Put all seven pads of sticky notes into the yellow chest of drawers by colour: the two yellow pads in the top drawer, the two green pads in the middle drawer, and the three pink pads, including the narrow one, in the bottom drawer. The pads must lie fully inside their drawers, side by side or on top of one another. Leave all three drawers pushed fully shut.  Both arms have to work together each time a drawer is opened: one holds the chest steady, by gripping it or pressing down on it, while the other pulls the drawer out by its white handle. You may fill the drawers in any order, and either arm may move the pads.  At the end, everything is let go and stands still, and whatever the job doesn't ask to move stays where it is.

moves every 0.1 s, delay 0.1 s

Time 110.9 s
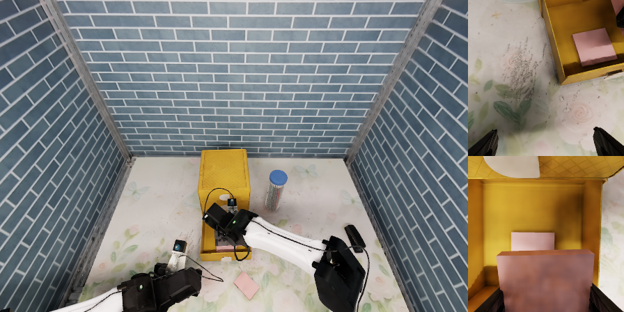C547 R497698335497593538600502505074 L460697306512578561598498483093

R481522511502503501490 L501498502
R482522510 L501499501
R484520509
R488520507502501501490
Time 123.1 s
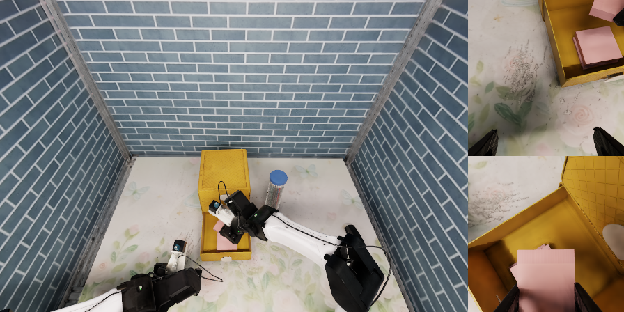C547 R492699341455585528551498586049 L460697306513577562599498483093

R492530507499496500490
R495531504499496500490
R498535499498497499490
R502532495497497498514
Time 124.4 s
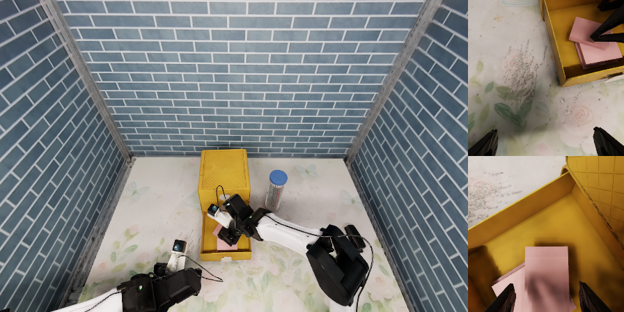C547 R491709343456586526549499587061 L460697306513577562599497483093

R518469484497499498500 L527505503503500495500
R521459487499499500530 L532508504503500495500
R525459489499500500530 L536508505504500495500
R531462489498500498516 L541508505504500495500
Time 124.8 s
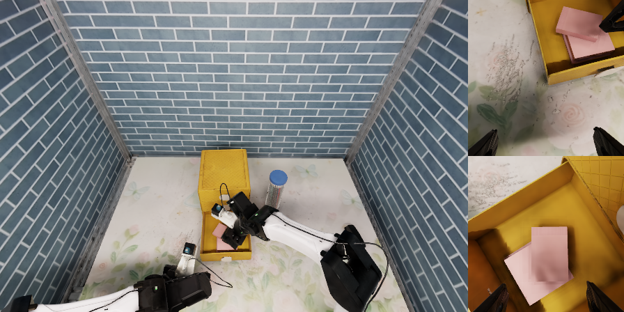C547 R496701340458587524550500587083 L467702305514579560598499480093

R534464493497501497500 L544508508504500495460
R535466497497501497500 L546505511505500493460
R535469499497501497500 L547502513506499492460
R532474502497500497500 L542501513506499493460
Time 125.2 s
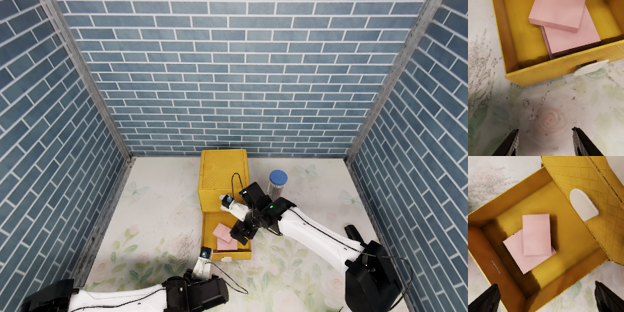C547 R505689341460588526553499585091 L477709305513579559597501477050

R526479503497499497500 L537499513505499493460
R520483503497498498500 L530498513505499494474
R516486501497498498500 L525497512504499495492
R512491498496497498500 L520496511504499496500
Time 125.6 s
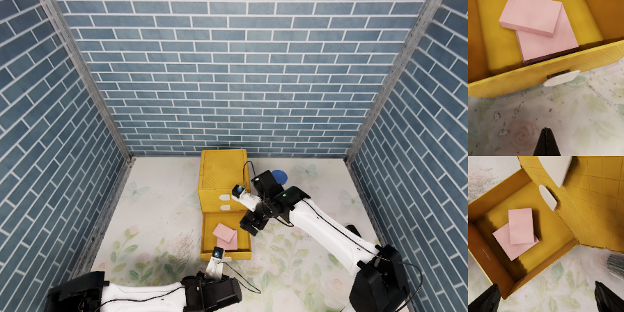C547 R513682345462588527556498583091 L486712307516579560597499476000

R509494498496497498500 L517496509504499496500
R507497499496498499500 L514496508504500497500
R506500500496498499500 L513496508503500498500
R505502500496498499500 L513496508503499498500
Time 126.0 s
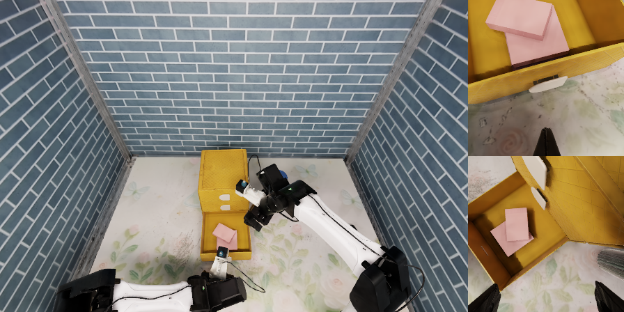C547 R516678347462588528556498583091 L489714307517578560597498476000

R504502501497498499500 L513496508503499498500
R504501501497498499500 L511497508503499498500
R503502500497499499500 L509496507503499499500
R501503498497498499500 L508495507503499498500
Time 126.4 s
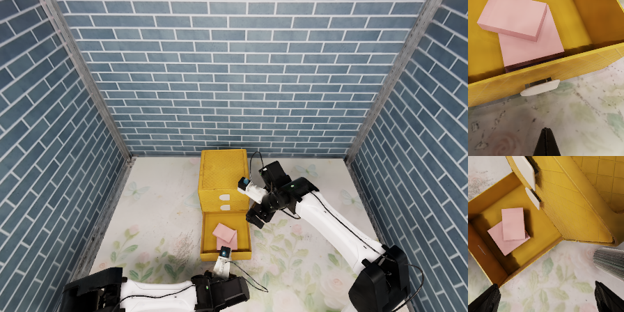C547 R518677348462588528556498583091 L491715308517578560597498476000

R500505496496498499500 L507493507503499498500
R500506496496498499500 L506494507503499498500
R500506496496498499500 L506494506503499499500
R500505496496498499500 L506494506503499499500
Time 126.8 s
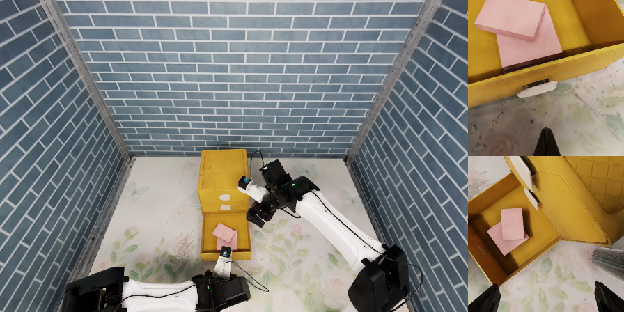C547 R518676349462588528556498583091 L492715308517578560597497476000

R500504497497499499500 L504495506503499499500
R500502498 L502496504
R500501498 L500498503
hold
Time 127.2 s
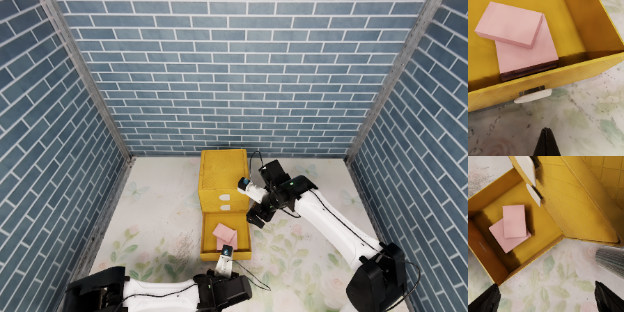C547 R518678348463590525555500583091 L493713309518576562597497477000

hold
hold
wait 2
L502497512504500498500
L504494524509500497500
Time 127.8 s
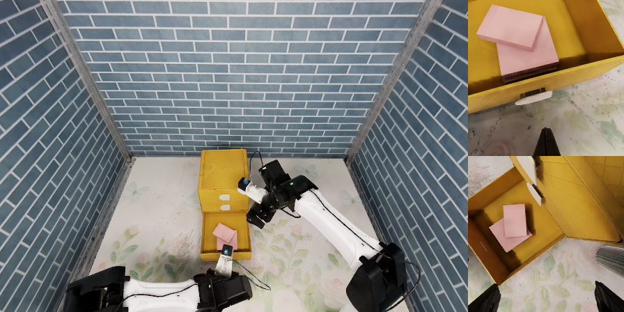C547 R518678348463590524555500583091 L493713310517576563597497477000

L504493535513499496500
L503494538515499496500
L500497541515498497500
L499497544516497497500
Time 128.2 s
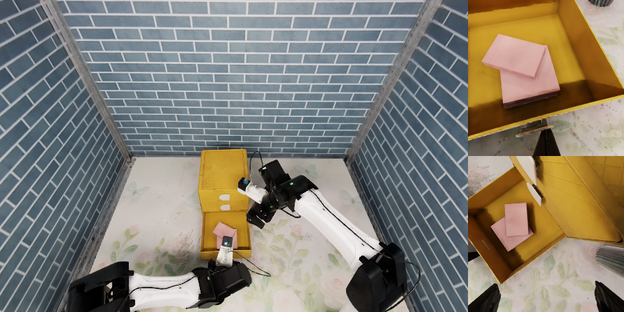C547 R518678348463590524555500583091 L495711320519568571598495479000

L499496539515497497500
L497496539515497497500
L496497540515496498500
L496497537513496498500
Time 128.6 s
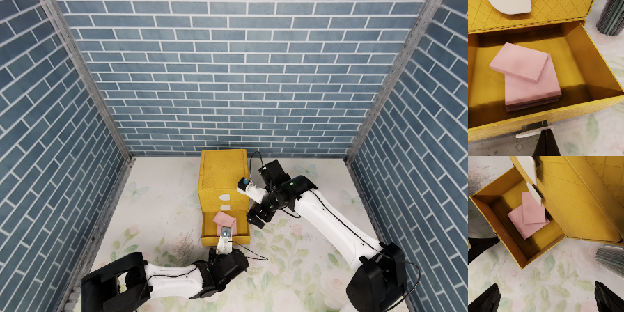C547 R518678348463590524555500583091 L494712333517558580598496483000

L495497538514496498500
L497495537514496498500
L498494536514497497500
L499493532512497497500
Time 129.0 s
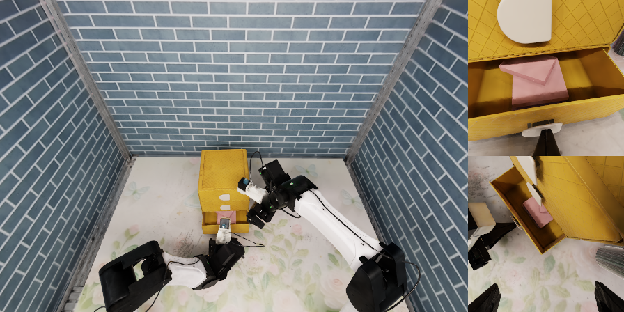C547 R518678348463590524555500583091 L492714345511548587599499488000

L503490528512498496500
L505488524510499496500
L504490519509499496500
L504490515507500496500
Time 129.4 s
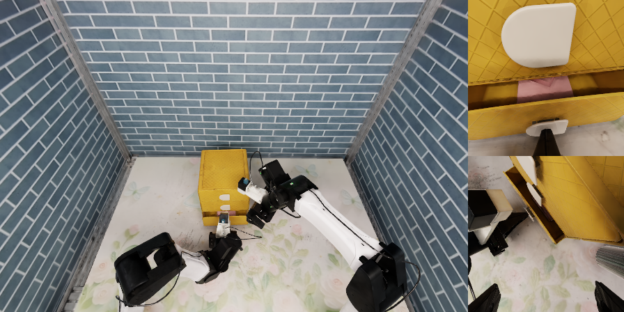C547 R518678348463590524555500583091 L491714353508541591600500491000

L504492512506500497500
L503494512505500497500
L503496511505500497500
L502498511505500498500
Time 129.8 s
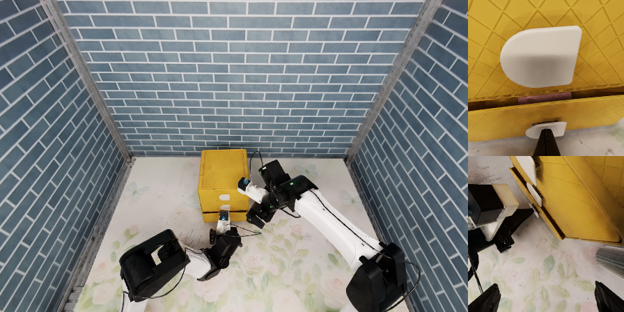C547 R518678348463590525555500583091 L491713357507537593600500492000

L502498509504500498500
L502497506503500498500
L503496503502501497500
L503496502502501497500
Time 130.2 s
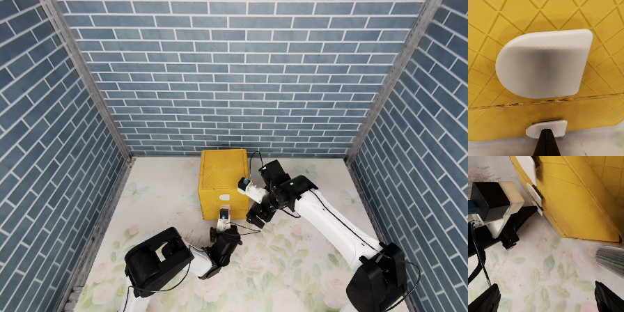C547 R518678348463590525555500583091 L491714359506535594600500493000

L503497501501501497500
L503497501501501498500
L503497501501501498500
L503497501
L503497501
L502497501
L502498501
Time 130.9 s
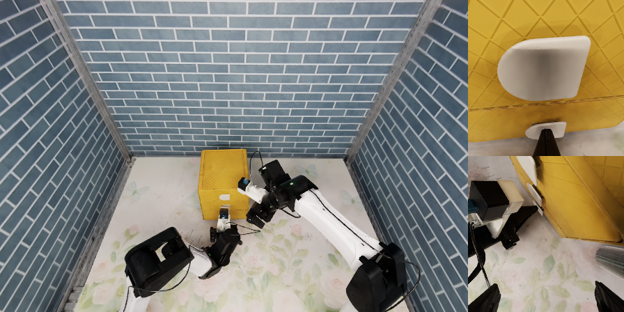C547 R518678348463590525555500583091 L491713360507534594600499493000

hold
hold
hold
hold
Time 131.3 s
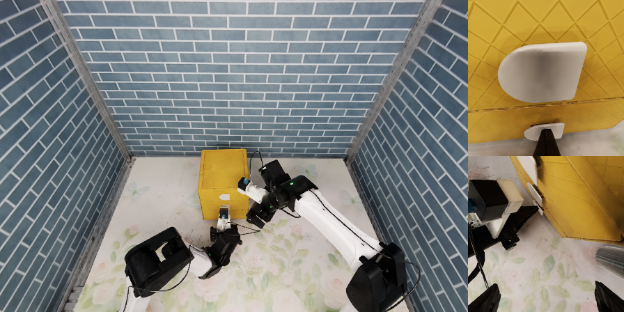C547 R518678348463590525555500583091 L492713360507533594600498493000

hold
L500501486
L499502473500499500500
L499501461499499500540
L498498455499498501540
L496481456500497501540
L492470457500495502540
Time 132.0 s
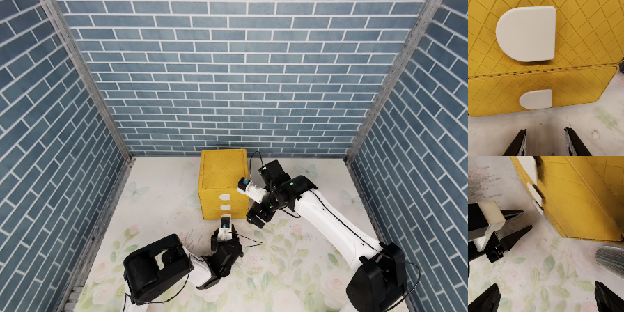C547 R518678348463590525555500583091 L494713350511534593599498490042

L490465463500495502540
L490467469500496502529
L486486479498496504512
L485500486498496506505
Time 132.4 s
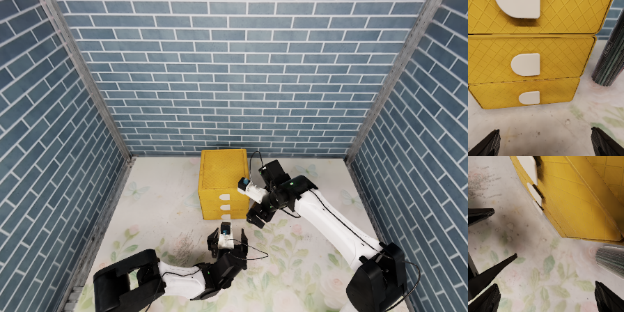C547 R518678348463590525555500583091 L496700340513531594599492489091

L485508492498496507500
L488507493498497506500
L490506493499497505500
L490505493499497504500
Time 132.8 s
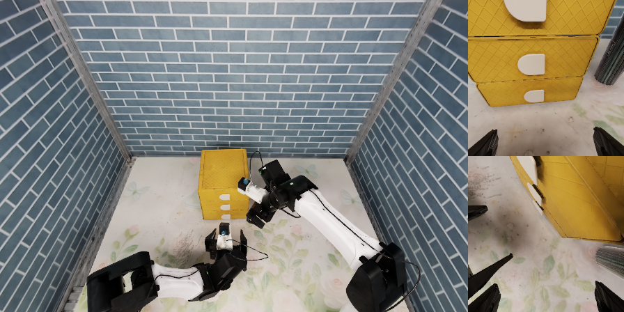C547 R518678348463590525555500583091 L494700339511533594599495491093

L492504494499498503500
L493502496
L496499498
L499498499
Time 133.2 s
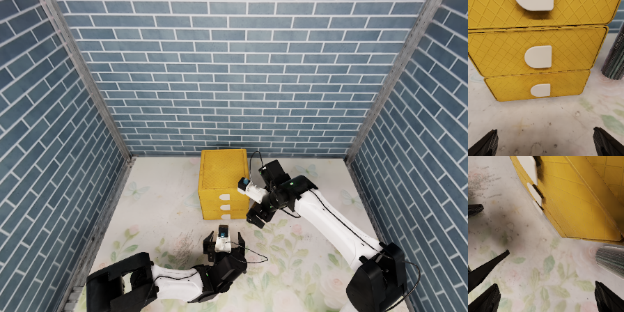C547 R518678348463590525555500583091 L492701338508534594600498493093

hold
hold
hold
hold
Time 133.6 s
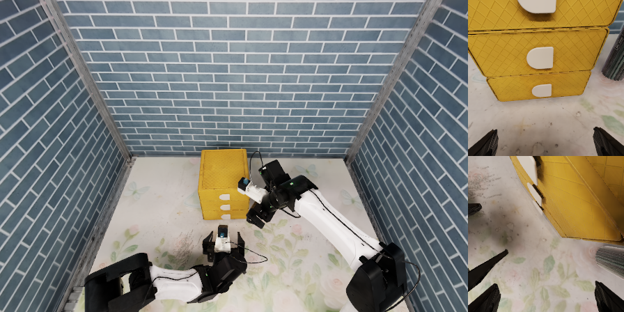C547 R518678348463590525555500583091 L492701338507534594600498493093

hold
hold
hold
hold
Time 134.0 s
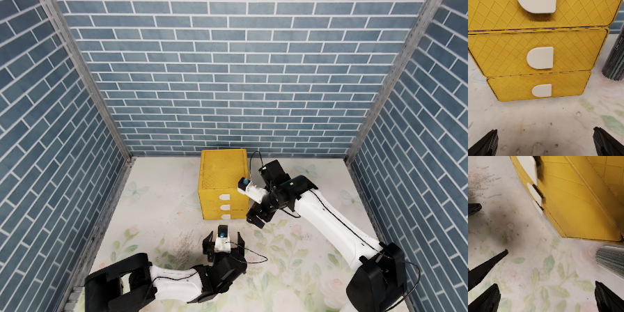C547 R518678348463590525555500583091 L492701338507534594600498493093

hold
hold
hold
hold
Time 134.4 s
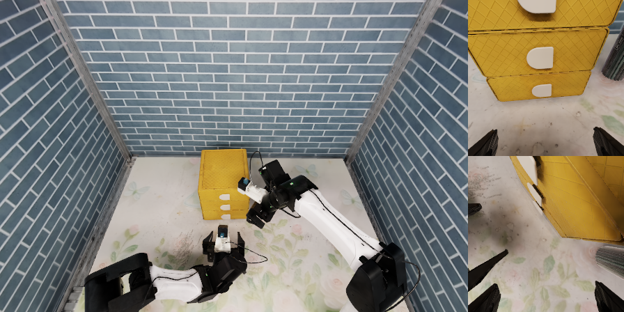C547 R518678348463590525555500583091 L492701338507534594600498493093

hold
hold
hold
hold
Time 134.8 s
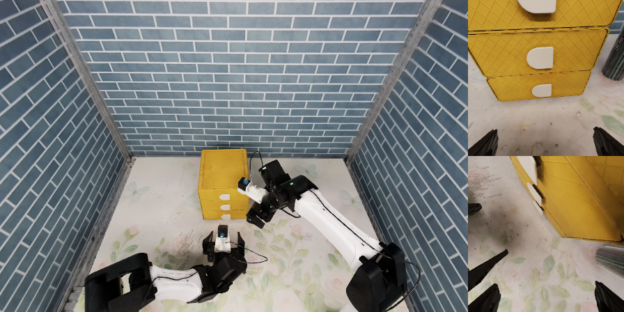C547 R518678348463590525555500583091 L492701338507534594600498493093

done
